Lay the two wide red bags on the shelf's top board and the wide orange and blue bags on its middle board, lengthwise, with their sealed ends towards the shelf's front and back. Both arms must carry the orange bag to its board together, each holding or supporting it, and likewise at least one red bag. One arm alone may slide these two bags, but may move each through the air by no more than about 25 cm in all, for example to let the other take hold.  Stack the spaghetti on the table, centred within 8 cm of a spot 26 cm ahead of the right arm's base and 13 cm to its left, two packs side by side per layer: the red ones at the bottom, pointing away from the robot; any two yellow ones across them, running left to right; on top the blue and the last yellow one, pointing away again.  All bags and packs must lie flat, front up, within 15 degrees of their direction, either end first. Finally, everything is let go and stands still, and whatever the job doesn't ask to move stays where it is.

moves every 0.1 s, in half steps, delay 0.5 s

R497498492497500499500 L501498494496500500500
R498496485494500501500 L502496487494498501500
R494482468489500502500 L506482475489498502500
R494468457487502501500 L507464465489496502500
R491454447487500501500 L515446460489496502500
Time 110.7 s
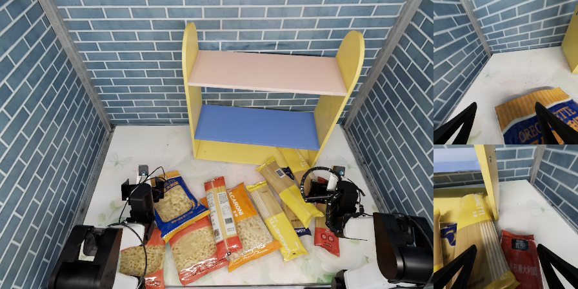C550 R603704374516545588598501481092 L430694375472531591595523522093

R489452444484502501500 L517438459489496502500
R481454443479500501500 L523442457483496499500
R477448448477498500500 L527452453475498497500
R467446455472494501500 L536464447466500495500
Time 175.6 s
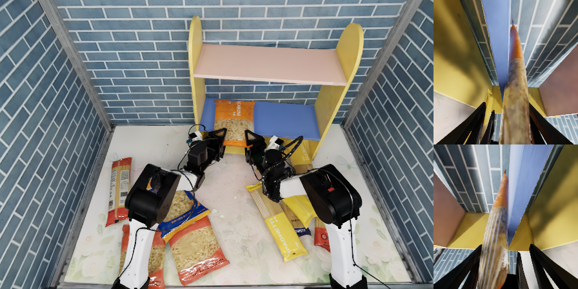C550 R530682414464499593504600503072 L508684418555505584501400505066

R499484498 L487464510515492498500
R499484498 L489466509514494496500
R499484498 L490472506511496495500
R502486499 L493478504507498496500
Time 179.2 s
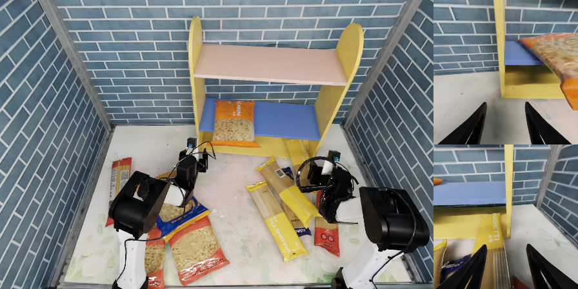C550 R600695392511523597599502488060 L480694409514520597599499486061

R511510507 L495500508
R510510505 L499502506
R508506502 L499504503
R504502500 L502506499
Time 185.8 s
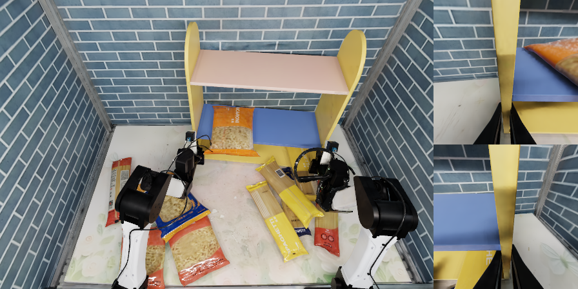C550 R602691402514516598599500486011 L478694419514515598599500486011

R471516476493498500490 L472500482
R472516477493498500490 L472500482
R475516478493498500490 L473500484
R475516478493498500490 L473500484
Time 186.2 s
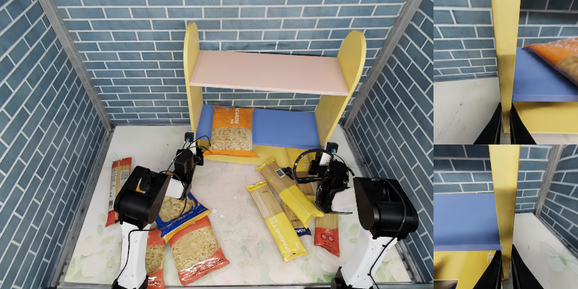C550 R601691401515516598599500485011 L477694418514515598599499486011

R475516478493498500490 L473500484
R475516478493498500490 L475500483
R475516478493498500490 L473500484
R475516478493498500490 L473500484
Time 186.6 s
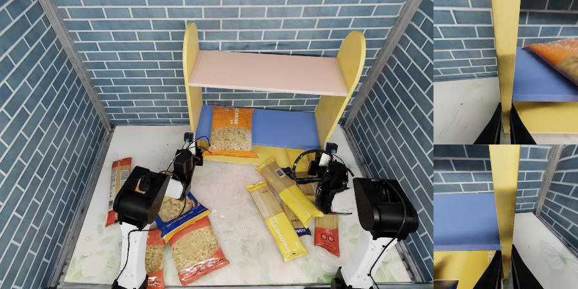C550 R601691401515516598599500485011 L477694418514515598599499486011

R476516480493498500539 L476500484497498502539
R476514480493498500539 L476500484497498502539
R479512482494496501528 L480496487497498502528
R497494492 L501478497
R511476503 L517470501505502497500
R514474508507502500500 L521478503505502497500
R515472505507502500500 L523480502505502497500
R515468505509502499500 L520476502505502497500
R510460486509500499500 L516470483505502497500
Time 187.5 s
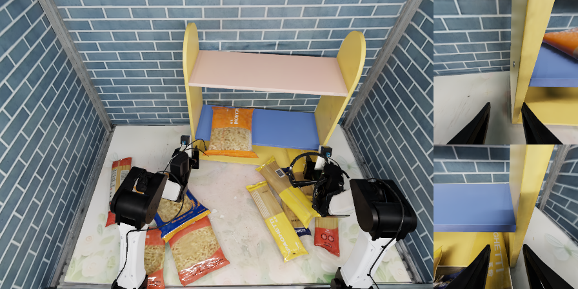C550 R597696398513522597599499487049 L472698416511520597599501488049

R509458469509500499500 L514462465505500497500
R505458436507502500500 L510450437505502497500
R502462416506502499500 L508444418505502497500
R486472410500506500540 L502456412497506499500
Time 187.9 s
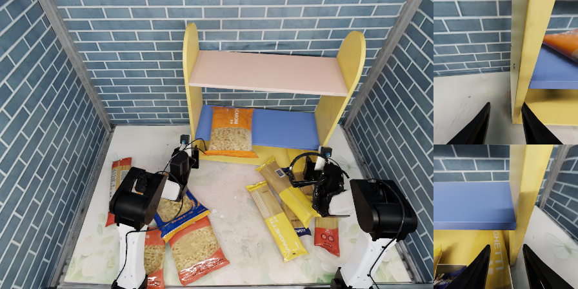C550 R597697398513523597599499487049 L472697416511520597599501488049

R473478415494510499540 L498474417487510501500
R445482430490514499523 L493490424474516504500
R427488439485518498500 L492506427464522506500
R412490449483518496500 L490510431459524506500
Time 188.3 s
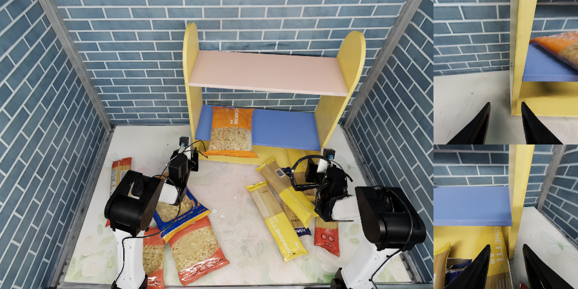C550 R597693391513522597599499487049 L472694409512521597599502487049

R407488452483520496500 L483514431458524507500
R402474464490518499500 L484516428456524509500
R395452475498516504500 L485516427456526509500
R394450488500514504500 L485512427456528509500
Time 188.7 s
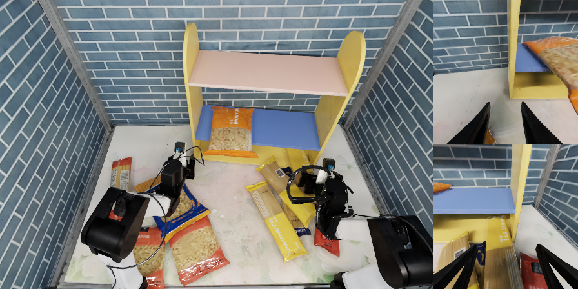C550 R588687378514522596599499486090 L470687396516526595599502483049

R392458501500512504500 L486504431460530508500
R393480517498512501500 L484498432462534512500
R395500528498512497500 L482500429463538513500
R393504533498512497500 L478506427463542516500
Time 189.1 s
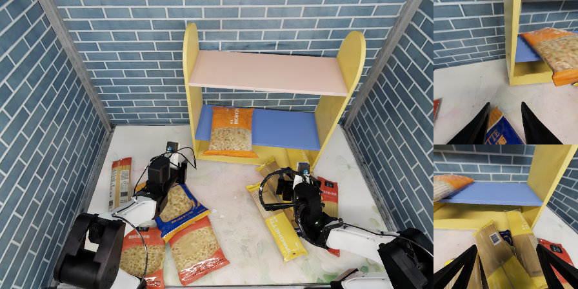C550 R566685370513529595599496488091 L464684387522541588597502475049

R393502536500510496500 L474512424462544519500
R389494538501508497500 L473514423462544519500
R389494538501508497500 L474512420462546519500
R406496535502506499500 L474510420464546518500
